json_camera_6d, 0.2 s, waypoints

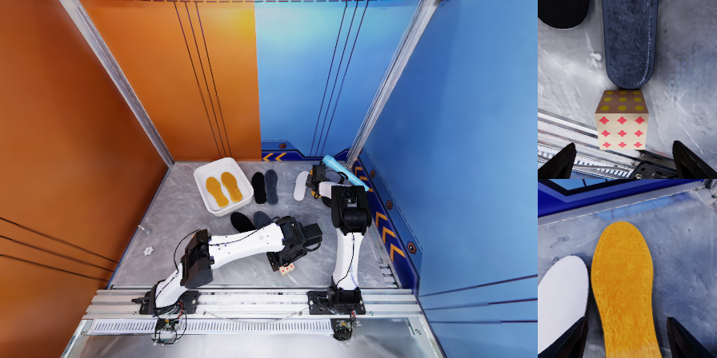R 276 13 975, 24 -10 97, 95 23 -21, 69. L 63 307 653, 0 66 75, 90 -33 29, 89. Camera 788, -1 -65 -76
{"right": {"position": [0.276, 0.013, 0.975], "rotation": [0.205, -0.967, -0.148, 0.949, 0.234, -0.214], "gripper": 0.069}, "left": {"position": [0.063, 0.307, 0.653], "rotation": [-0.436, -0.678, 0.592, 0.900, -0.329, 0.286], "gripper": 0.089}}

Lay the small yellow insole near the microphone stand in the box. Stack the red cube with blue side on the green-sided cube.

{"right": {"position": [0.279, 0.023, 0.981], "rotation": [0.209, -0.968, -0.141, 0.946, 0.237, -0.220], "gripper": 0.068}, "left": {"position": [0.063, 0.307, 0.653], "rotation": [-0.436, -0.678, 0.592, 0.900, -0.328, 0.286], "gripper": 0.089}}
